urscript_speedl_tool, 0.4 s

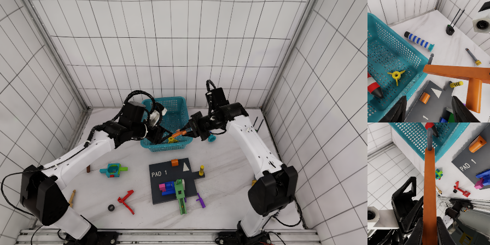R 3 597 458, -77 63 13, 42 64 -65, 16. L -77 636 489, 67 61 42, 68 -26 -69, 57. Camera 886, 0 76 65, 100 0 0

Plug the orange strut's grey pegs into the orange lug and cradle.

speedl(in_tool([-0.003, -0.006, -0.029, -0.05, -0.10, 0.33]), a=5) # right
rq_move(254) # right
speedl(in_tool([-0.014, 0.030, 0.013, 0.00, 0.26, 0.65]), a=5) # left
rq_move(100) # left
